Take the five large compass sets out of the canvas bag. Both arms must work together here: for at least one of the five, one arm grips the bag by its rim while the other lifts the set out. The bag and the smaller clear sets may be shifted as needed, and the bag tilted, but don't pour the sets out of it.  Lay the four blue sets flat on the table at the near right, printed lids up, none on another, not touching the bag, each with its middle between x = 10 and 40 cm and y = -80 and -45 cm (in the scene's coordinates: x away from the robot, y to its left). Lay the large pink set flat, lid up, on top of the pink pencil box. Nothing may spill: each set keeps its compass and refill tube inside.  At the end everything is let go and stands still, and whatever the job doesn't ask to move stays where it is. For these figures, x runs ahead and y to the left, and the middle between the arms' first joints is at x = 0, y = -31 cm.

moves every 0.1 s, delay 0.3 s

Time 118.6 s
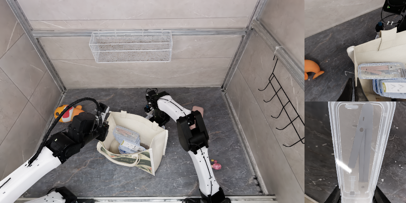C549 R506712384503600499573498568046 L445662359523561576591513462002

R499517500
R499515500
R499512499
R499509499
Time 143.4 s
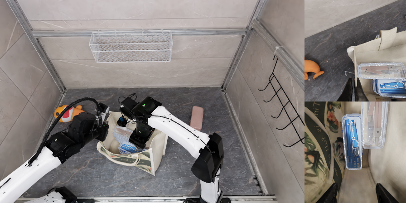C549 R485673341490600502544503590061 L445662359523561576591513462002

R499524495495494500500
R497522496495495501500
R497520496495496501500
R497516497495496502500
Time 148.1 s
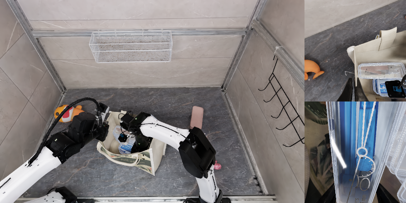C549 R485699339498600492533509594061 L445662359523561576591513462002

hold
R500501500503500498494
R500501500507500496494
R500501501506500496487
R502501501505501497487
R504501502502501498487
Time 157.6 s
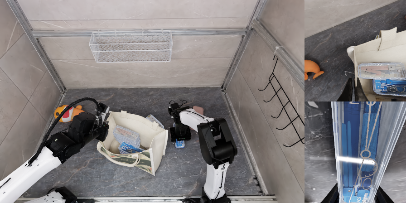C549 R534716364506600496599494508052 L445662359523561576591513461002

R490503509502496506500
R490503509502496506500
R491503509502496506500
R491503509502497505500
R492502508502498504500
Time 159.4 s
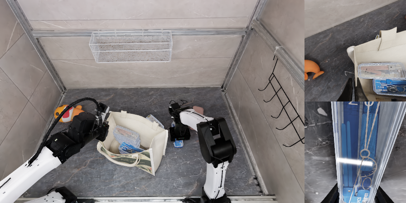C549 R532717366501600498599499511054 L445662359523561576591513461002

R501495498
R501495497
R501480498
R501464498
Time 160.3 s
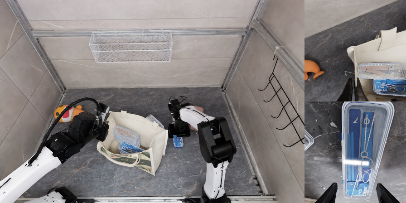C549 R531710369500600500599500511063 L445662359523561576591513461002

R497422476514489503500
R496423478515488503500
R496424479515488503500
R490429477515486503500
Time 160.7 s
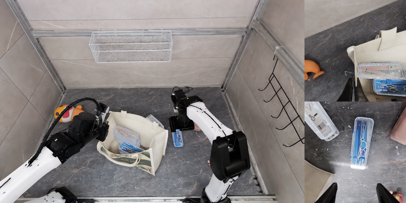C549 R530685366495599514599503517063 L445662359523561576591513461002

R485432475514483503500
R474445472511480502500
R467456471509477502500
R463473472506476500500
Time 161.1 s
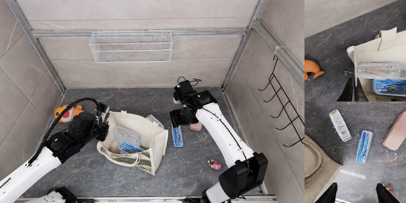C549 R527661361487594530596504529063 L445662359523561576591513461002

R462483475504477500500
R471489482502482500500
R469492484502483500500
R465496485501482499500
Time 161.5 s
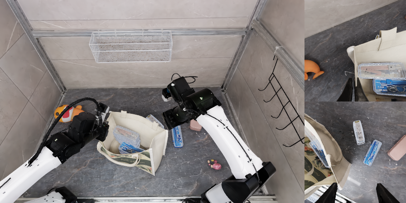C549 R516647353477591535586502551063 L445662359523561576591513461002

R467498486501483499500
R465498487501482500500
R464499486501481500500
R467498487501483500500
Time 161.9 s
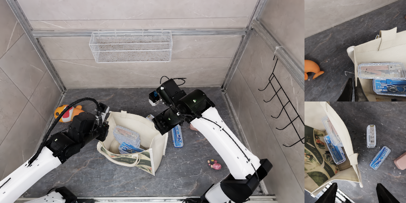C549 R505645348471590532575501566063 L445662359523561576591513461002

R467508488498483497500
R469518489496483494500
R473520491496485494500
R481529493495488492500
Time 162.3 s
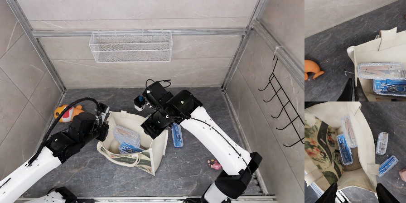C549 R495645343467591526562500579063 L445662359523561576591513461002

R488534497494491490500
R491540498493492488500
R493549498492493486500
R496553496491493484500
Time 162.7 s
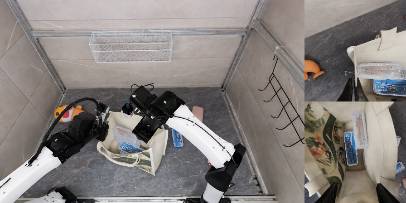C549 R487652342471594518551500586063 L445662359523561576591513461002

R498550496492494485500
R498548497493494487500
R500549497493493487500
R500546497494493489500
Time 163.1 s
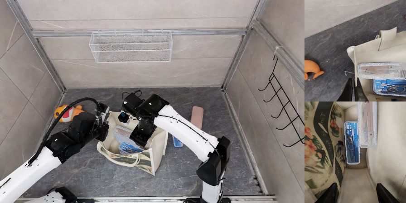C549 R485666341483598507545501589063 L445662359523561576591513461002

R499543497495492492500
R499538496497492496500
R499532496498492498500
R498526496498492500500
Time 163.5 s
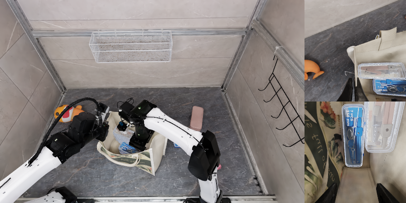C549 R485680340496600498541503591063 L445662359523561576591513461002

R497518497499494501500
R497517497498495501500
R497516496498495501500
R498516495498496500500
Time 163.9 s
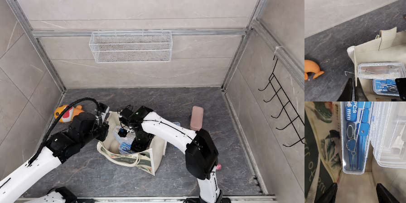C549 R486689340499600496535504593063 L445662359523561576591513461002

R499516495498496500500
R500515495497496500500
R500515495497496500500
R500514495497497499500
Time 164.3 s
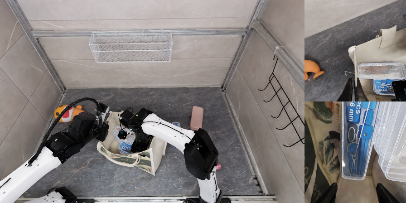C549 R485692340498600496532505594063 L445662359523561576591513461002

R500512495498498499500
R501510495498498499500
R501509495498498499500
R501507495498498499500
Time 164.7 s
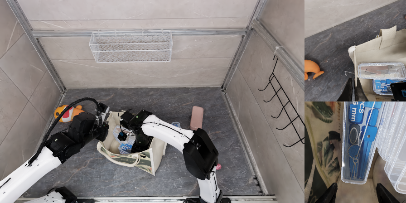C549 R485694339498600495530505595063 L445662359523561576591513461002

R501507495498499499500
R501507495498499499500
R501506495
R500503497
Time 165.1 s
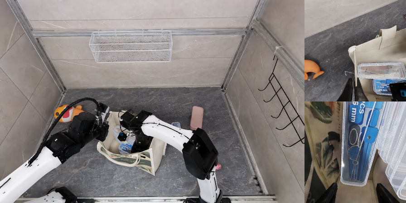C549 R485695339498600495530505595063 L445662359523561576591513461002

R500502498
hold
hold
hold
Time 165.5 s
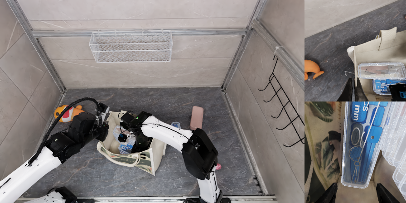C549 R485696339498600494529506595063 L445662359523561576591513461002

R500502498498500500500
R499504497496500501500
R499508497496500501500
R500511497497500501500
R500509497
R500508498
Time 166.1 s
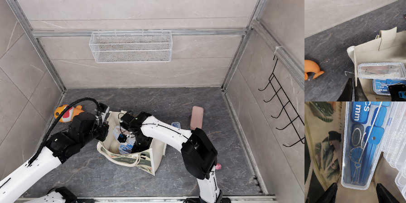C549 R485697338498600493528507596063 L445662359523561576591513461002

R500507499
R500509499
R501509499
R501507499
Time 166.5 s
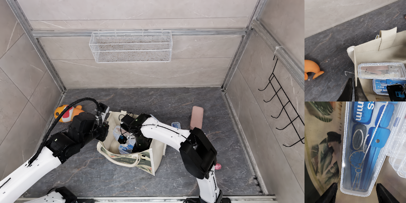C549 R485700338497600492528508596063 L445662359523561576591513461002

R501504500
R501502502501502499500
R502502503503501498500
R502501503503501498500
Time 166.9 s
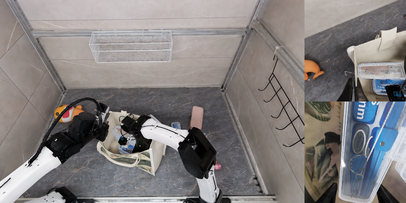C549 R485702338497600492527509596063 L445662359523561576591513461002

R502500503503501498500
R502499503503502498500
R502500503502502499500
R502499503502502499500
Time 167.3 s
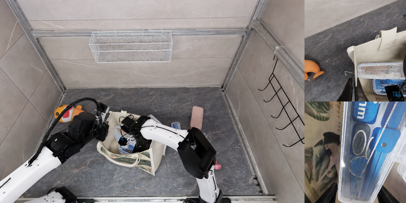C549 R485703338498600492527508596063 L445662359523561576591513461002

R502499502
R501499502
R501499502
hold
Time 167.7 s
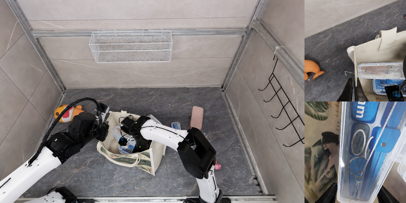C549 R485703338499600493527507596063 L445662359523561576591513461002

hold
hold
hold
hold
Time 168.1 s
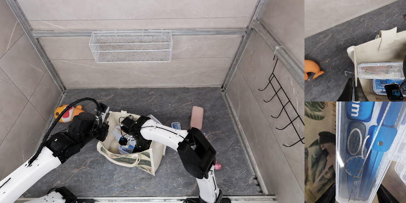C549 R485703338499600494529506596063 L445662359523561576591513461002

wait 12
R500499500503500499494
R500499500506500497494
R500499501506500497487
R499498501505500498487
R499497502503500500487
R499497501503501500494
R499497501502501500494
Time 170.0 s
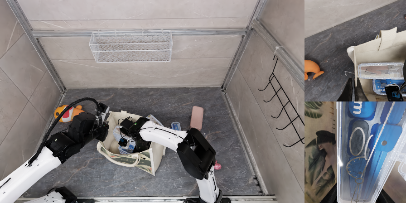C549 R486704338502600497528503596054 L445662359523561576591513461002

R499497501502500500494
R499498501501500501504
R499498500
R499498500
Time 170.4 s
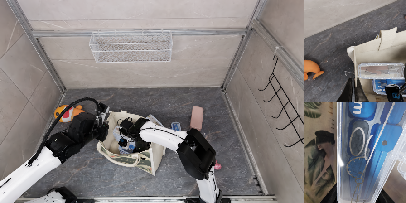C549 R486704338502600498529501596054 L445662359523561576591513461002

R499498500
hold
hold
hold
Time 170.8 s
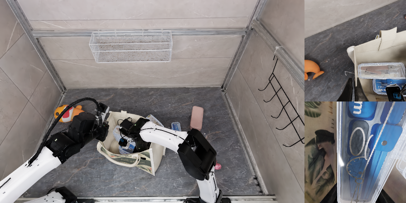C549 R486703338502600499529500596054 L445662359523561576591513461002

R497498496495494503500
R495496492490488507500
R492494488486483510500
R490492484482480512500
R492492487485484509500
R495494489489489506500
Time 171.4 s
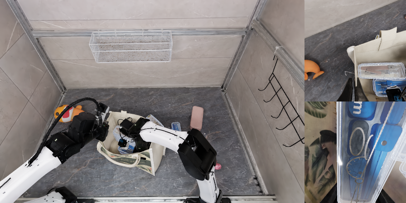C549 R485703337500600496524504597054 L445662359523561576591513461002

R497483490492493505500
R499471492493495505500
R498453492494496507500
R498441491494497509500
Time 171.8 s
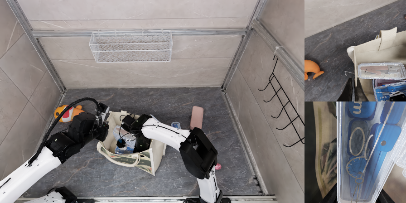C549 R483701336493599488512513598054 L445662359523561576591513461002

R501436491496499509500
R504438491497501508500
R509449498500508505500
R511458504503514503500
